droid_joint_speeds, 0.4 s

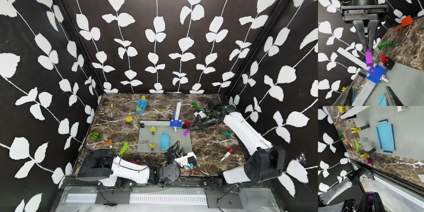R joints 14 84 74 -68 -48 33, 248 -121 224, -3 76 -65, -29 -63 -72, 5. L joints -91 87 38 38 -62 37, 144 -57 217, 88 -46 -10, -38 -57 -73, 43. Camera -124 59 883, 63 0 -77, 1 -100 1

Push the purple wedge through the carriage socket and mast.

[0.09, -0.05, -0.11, 0.15, -0.02, 0.18, 1.00, 0.00, 0.01, -0.01, 0.04, 0.00, 0.02, 0.52]
